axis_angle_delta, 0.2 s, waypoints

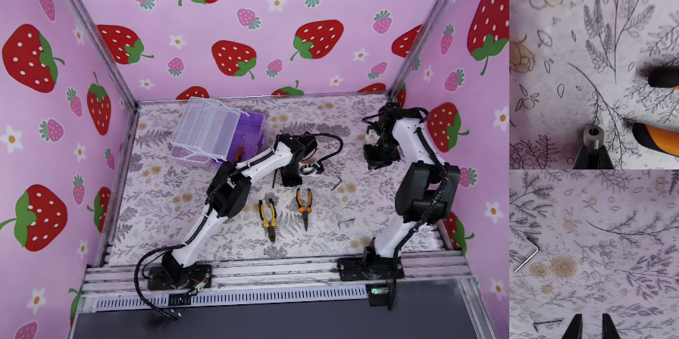R 310 -353 117, -2 0 -100, 0 -100 0, 16. L 316 -83 14, 0 -10 -100, -100 -7 1, 7. Camera -166 48 971, 50 0 -87, -4 -100 -3

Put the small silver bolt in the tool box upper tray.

right position: 0.1 0.0 -0.1; rotation: -0.85 0.13 0.52 0.4; gripper: 1.5
left position: -0.1 0.0 0.4; rotation: 0.53 0.81 -0.25 0.7; gripper: 0.0
